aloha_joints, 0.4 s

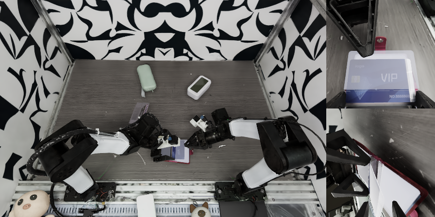R joints 14 94 33 -22 -60 7, 186 -104 51, -16 85 -50, 11 -48 -87, 28. L joints -47 96 34 18 33 33, 171 -30 46, -3 -80 -60, -100 8 -5, 84. Camera -93 18 839, 51 -1 -86, 0 -100 1
[-0.813, 1.670, 0.591, 0.315, 0.573, 0.582, 0.93, 0.248, 1.636, 0.583, -0.386, -1.042, 0.131, 0.31]

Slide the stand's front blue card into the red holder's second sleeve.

[-0.748, 1.726, 0.442, 0.575, 0.694, 0.536, 0.87, 0.234, 1.727, 0.604, -0.351, -1.161, 0.228, 0.31]
